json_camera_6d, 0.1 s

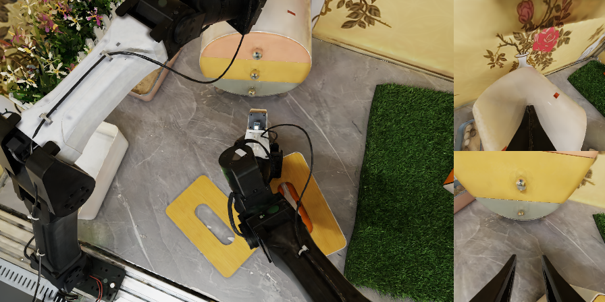R 68 -29 685, 14 -65 75, 99 6 -12, 41. L 58 -280 575, 61 -41 68, 70 68 -21, 0. Camera 742, -1 -29 -96
{"right": {"position": [0.068, -0.029, 0.685], "rotation": [-0.034, -0.757, -0.652, 0.990, 0.064, -0.125], "gripper": 0.041}, "left": {"position": [0.058, -0.280, 0.575], "rotation": [0.373, -0.603, -0.706, 0.699, 0.683, -0.215], "gripper": 0.000}}

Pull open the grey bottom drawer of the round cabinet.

{"right": {"position": [0.049, -0.063, 0.698], "rotation": [0.017, -0.672, -0.740, 0.996, 0.077, -0.048], "gripper": 0.040}, "left": {"position": [0.063, -0.271, 0.587], "rotation": [0.386, -0.610, -0.692, 0.693, 0.687, -0.219], "gripper": 0.000}}
